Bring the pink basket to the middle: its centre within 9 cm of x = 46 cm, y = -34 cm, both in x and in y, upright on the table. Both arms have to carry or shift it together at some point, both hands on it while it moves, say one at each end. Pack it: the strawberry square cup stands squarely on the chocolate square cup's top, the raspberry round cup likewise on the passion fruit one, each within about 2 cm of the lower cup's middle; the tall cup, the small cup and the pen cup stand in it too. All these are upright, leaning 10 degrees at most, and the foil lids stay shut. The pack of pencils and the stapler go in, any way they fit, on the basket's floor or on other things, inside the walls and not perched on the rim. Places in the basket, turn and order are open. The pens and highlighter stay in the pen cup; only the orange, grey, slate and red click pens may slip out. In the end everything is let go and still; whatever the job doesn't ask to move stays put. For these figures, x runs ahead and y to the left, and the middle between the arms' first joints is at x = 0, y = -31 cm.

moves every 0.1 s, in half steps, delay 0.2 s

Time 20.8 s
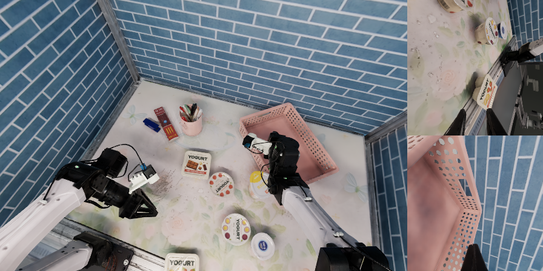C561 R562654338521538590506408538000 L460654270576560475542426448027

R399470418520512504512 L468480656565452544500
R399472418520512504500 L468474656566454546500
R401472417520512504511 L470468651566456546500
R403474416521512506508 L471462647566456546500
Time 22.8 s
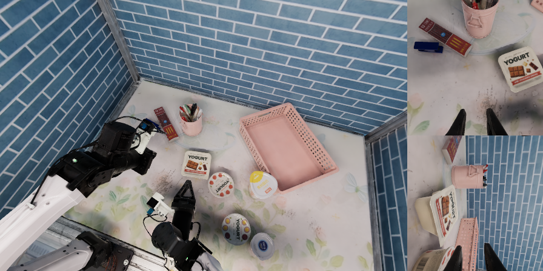C561 R485657291512518598502402518026 L453645313527581551588500453026

R504502501 L499504496
R502506499 L499504496
R502506499 L499504496
R502506499 L499504496
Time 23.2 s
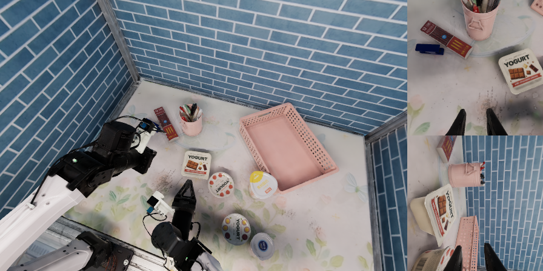C561 R486656291514517597505402517026 L453645314527581552588500453026

R502504499 L499504496
L499504496
L499504496
L499504496
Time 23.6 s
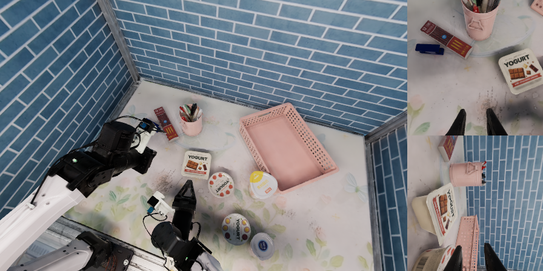C561 R486656291515518597504402518026 L453645314527581552588500453026

L499502496
hold
hold
hold
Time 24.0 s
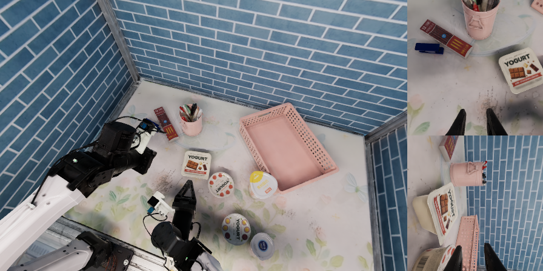C561 R486656291515518597503402518026 L453645314527581552588500453026

R496520508503498503500
R494542515506496506500
R496574518503496503500
R498590520500496500500
R497574522500494500500
R497554528503494501500
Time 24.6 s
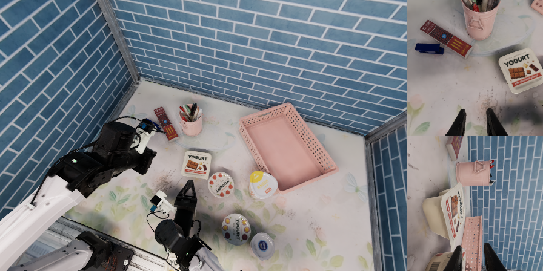C561 R487665294515518597504402518026 L453645314527581552588500453026

R494526534505494503500
R492508539506494504500
R492494539506496504500
R494490538506496504500
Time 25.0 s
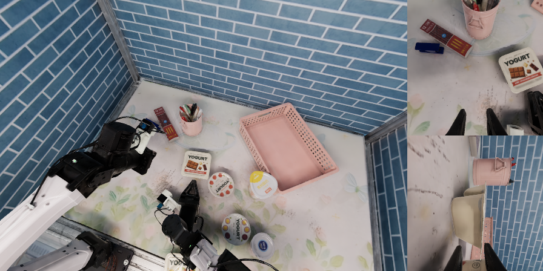C561 R489677298516520597501402520026 L453645314527581552588500453026

R494492525503496503500
R494498513
R491500503
R487500500
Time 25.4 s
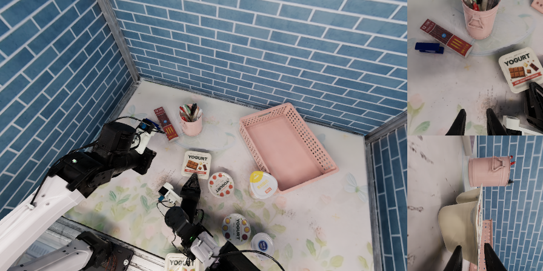C561 R489676303516518597504402518026 L453645313527581552588500453026

R490500501
R490500501
R492498501502496499474
R494494500502498499474
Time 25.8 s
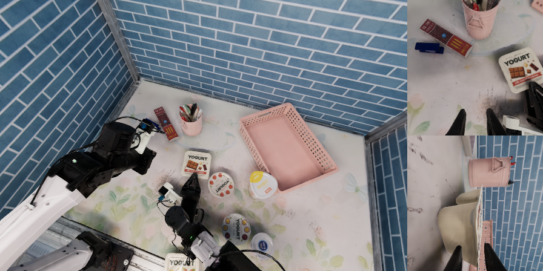C561 R489676303516519597504402518026 L453645313527581552588500453026

R496492499503498501491
hold
hold
hold
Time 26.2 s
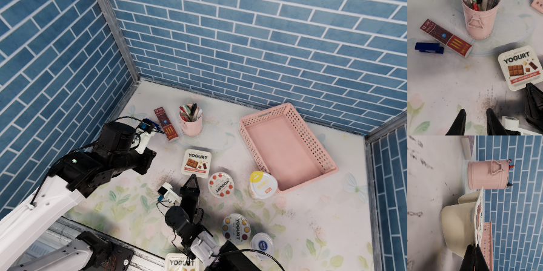C561 R488675303514518597503402518002 L453645313527581552588500453026

hold
R495484504497498499499
R491470509497494497499
R496446520495490497499
R503422528495486497499
R534390527496484499499
R563366519496484501499
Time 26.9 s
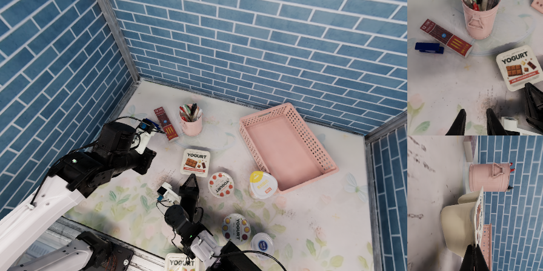C561 R487675304512520597500402521002 L453645313527581552588500453026

R583354508496482501499 L509500495497504497500
R588356505496480501499 L515500489496510493500
R583366502496474501499 L522502470488518483500
R580378501494470500499 L526504451481526475500
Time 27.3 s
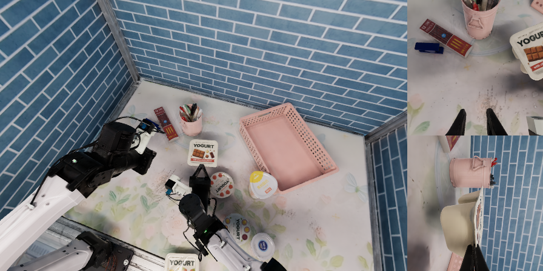C561 R498657308505523597499403524002 L453645313528581551588500453026

R585388503496468499499 L524508427472532467500
R591394508498466501499 L520512413467536463500
R603426518497468499499 L518514401461540458500
R612454526497468499499 L522514394458542457500
